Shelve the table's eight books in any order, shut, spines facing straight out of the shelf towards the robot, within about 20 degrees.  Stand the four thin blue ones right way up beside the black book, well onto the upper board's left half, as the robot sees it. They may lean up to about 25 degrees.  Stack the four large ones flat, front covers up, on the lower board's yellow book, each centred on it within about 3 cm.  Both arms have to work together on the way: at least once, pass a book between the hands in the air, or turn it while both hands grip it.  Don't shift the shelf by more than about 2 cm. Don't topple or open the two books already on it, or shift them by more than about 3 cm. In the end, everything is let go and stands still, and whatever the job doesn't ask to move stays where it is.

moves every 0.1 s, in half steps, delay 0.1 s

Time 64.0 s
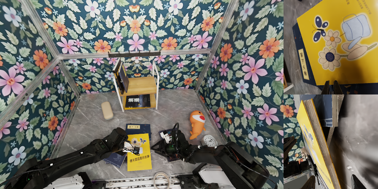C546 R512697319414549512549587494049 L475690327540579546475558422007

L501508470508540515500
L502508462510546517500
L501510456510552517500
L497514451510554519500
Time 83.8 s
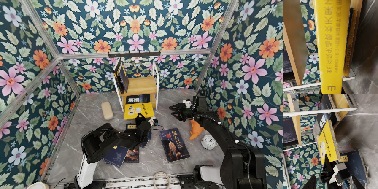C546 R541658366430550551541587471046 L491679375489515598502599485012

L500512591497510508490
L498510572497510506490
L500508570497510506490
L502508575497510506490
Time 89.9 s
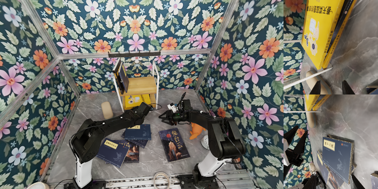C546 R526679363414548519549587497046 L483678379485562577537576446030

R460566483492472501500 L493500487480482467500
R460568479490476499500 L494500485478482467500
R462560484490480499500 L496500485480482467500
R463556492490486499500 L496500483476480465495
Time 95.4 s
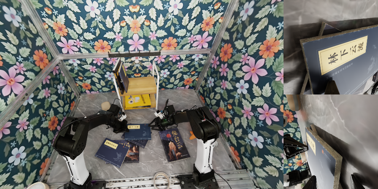C546 R509700360413549496549587502046 L471701351558582500582442500000

R472520503497508492500 L496504496
R482514500497506494500 L496506496
R494508499495506493500 L496506496
R507482507497506508500 L496506496
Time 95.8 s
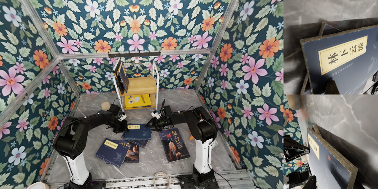C546 R503700359413549496549587502046 L471701351558582500582442500000

R515456512500506522500 L496506496
R513438512501504530500 L496506496
R509426509504502537500 L496506496
R503414510510500535500 L496506496
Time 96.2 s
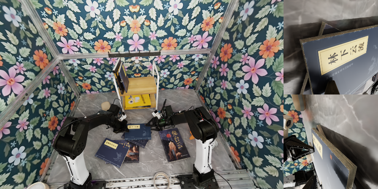C546 R504698360410543496543590499046 L471701351558581500581442500000

R499404512514500536500 L494506495
R483426508515500526500 L510490501502502496500
R469452505515500514500 L524474505505506489500
R464466498511496509500 L528474503506506487500
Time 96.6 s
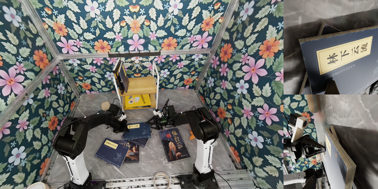C546 R504693361406533498533594498046 L471701351559580500580441501000

R461472488509492509500 L528474501506506487500
R473478491507494509500 L525484497503506490500
R486482496507498507500 L521496494500506496500
R496490502507500505482 L519496494500506496500
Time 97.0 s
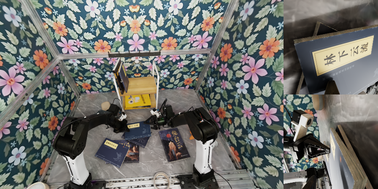C546 R499691360405530496530595500046 L472700351561579499579439501000

R500496504507500505482 L519496494502506496500
R505502507510500503474 L493494505506500505500
R509508509510502503483 L470494515508494515500
R509508509508502503479 L468464518511496513500
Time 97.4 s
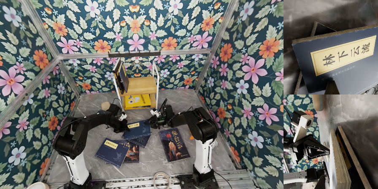C546 R499691360405530496530595501017 L472700351562578499578438501000

R507506507506502503487 L468436518511498511500
R505506507506502501491 L472436517511500509500
R507508505502504498492 L472414517515500506500
R508502503500504498492 L476390517520502502500
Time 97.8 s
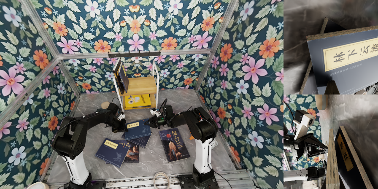C546 R499690360404527495527596502008 L469698350558581496581442505000

R508502503 L481386522522504499500
R506462503500504504492 L481382524525504497500
R504420502499506508492 L480390518520504498500
R504422502501506508492 L483406508516504498500
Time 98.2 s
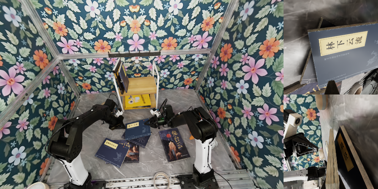C546 R499690360404527495527596502008 L466690351557582498582443504000

R504432502503504508492 L489418505514504498500
R506458501503502506492 L494428499512506499500
R506478499 L498434502512506499500
R506478499 L499438508516504498500
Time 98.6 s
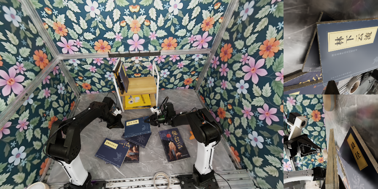C546 R499683361403525497525597501008 L464684349556582494583444506000

R506478499 L501446512519504496500
R504480498 L500450514521504496500
R504482500 L502448518521504496500
R502486500 L502448518521504496500
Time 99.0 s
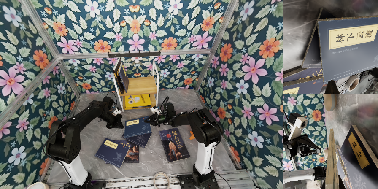C546 R499682360403524496524597500008 L463683348556583493583444506000

R502492502 L502448518521502496500
L502454518521502496500
L500466514514502498500
L501486510508500499500
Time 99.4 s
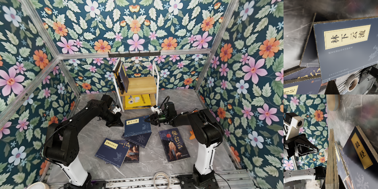C546 R499680361403523497523597502008 L464678349557582497582443502000

L499500506
L498506502
L500506502
L500506500
L500506500
L500506500
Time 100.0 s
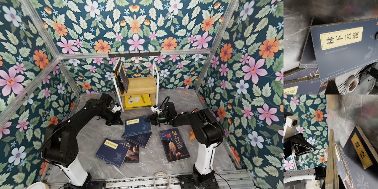C546 R500680361403523497523597502008 L464676351558582500582442500000

L500506500
L498506498
L498506498
L498506496
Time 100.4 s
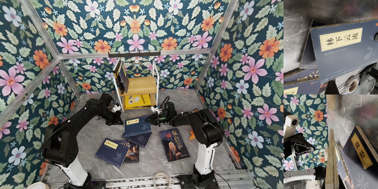C546 R500680361403523497523597502008 L464676351558582500582442499000

L500506498
L500504498
hold
hold
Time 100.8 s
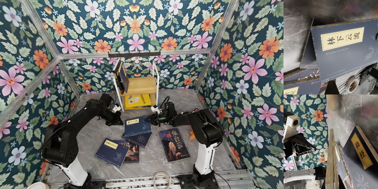C546 R500680361403523497523597502008 L464676351557582500582443500000

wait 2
L503498492501496492514
L504494486502490484507
L506486481503486476505
L512470483508484469500
R495486506504512502492 L515460490512484467500
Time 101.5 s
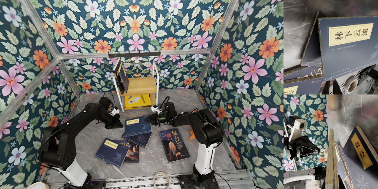C546 R500680361403523497523597502008 L463680348559581500581441505005

R491470509509522507492 L515458492512486467500
R486456515515532510492 L515458496512488469507
R481438524521538512492 L513458495512490469507
R483426522521546514492 L511454491514486463510
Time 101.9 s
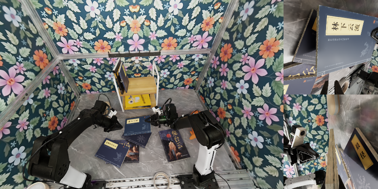C546 R500679360403522505522598501008 L463677344568573510572431510010

R494424515518552518492 L509448489517482460507
R503424510514558520492 L507442493519480454510
R507422513511560523492 L508432501522480452507
R508418515513562524492 L509430509524480450510
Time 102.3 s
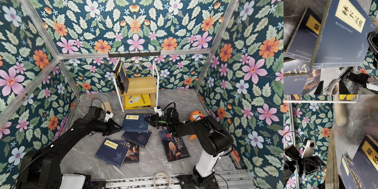C546 R498672358405517526518598502008 L462673341576561522559421515023

R512414515513564526492 L509428511524480450507
R517432512508566521492 L506424515526480451510
R521450510500566516492 L504420519528480451507
R525452513500568516492 L499416526532478451511
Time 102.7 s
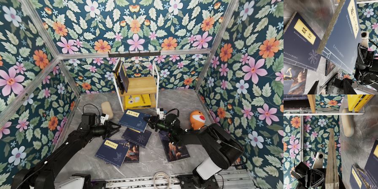C546 R498665355413512547513599500008 L461669340582543537540410517036

R529446513504568517492 L496414532533476453507
R531434512508568521492 L494414536533476455510
R535430510509566525492 L494416536533476457507
R535440514509556523492 L494426532530480467500
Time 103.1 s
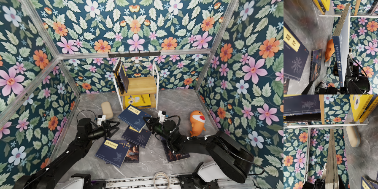C546 R498658353426506566508600500008 L461664343583523551518403515049

R527456509506542519492 L500426534529484473505
R518466502502530514492 L506428533529488477505
R507466493502522514492 L511432531526490481500
R503466490503516512492 L511440525524492483500
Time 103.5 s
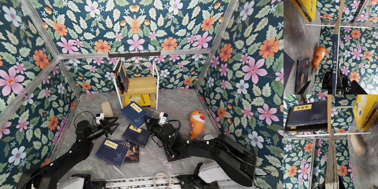C546 R498655352436503577505600500008 L460658347580509560505401509055

R506470499503516512492 L510454521521496488500
R511474505503514510492 L510464519519498494500
R511472507505514513492 L512470517517498496500
R509470507505512513492 L516470516516500498500
